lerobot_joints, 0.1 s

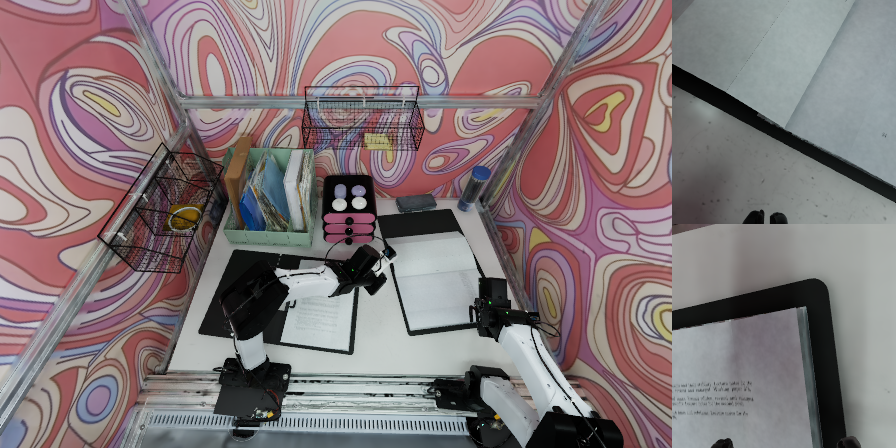R joints -1 53 28 -40 21 84, 206 -369 65, 39 -37 -84, -92 -6 -40, 43. L joints -48 101 59 -1 2 2, 307 -52 83, 46 -56 -69, -78 -63 0, 2. Camera -143 38 891, 63 8 -77, 9 -100 -2
{"right_j1.pos": -1.4, "right_j2.pos": 53.1, "right_j3.pos": 27.9, "right_j4.pos": -39.5, "right_j5.pos": 21.2, "right_j6.pos": 84.2, "right_grip.pos": 45, "left_j1.pos": -48.0, "left_j2.pos": 101.5, "left_j3.pos": 58.8, "left_j4.pos": -0.6, "left_j5.pos": 2.1, "left_j6.pos": 2.1, "left_grip.pos": 2}

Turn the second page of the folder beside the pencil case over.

{"right_j1.pos": -2.0, "right_j2.pos": 50.6, "right_j3.pos": 22.5, "right_j4.pos": -31.2, "right_j5.pos": 20.5, "right_j6.pos": 82.2, "right_grip.pos": 46, "left_j1.pos": -48.0, "left_j2.pos": 101.5, "left_j3.pos": 58.8, "left_j4.pos": -0.6, "left_j5.pos": 2.1, "left_j6.pos": 2.1, "left_grip.pos": 2}
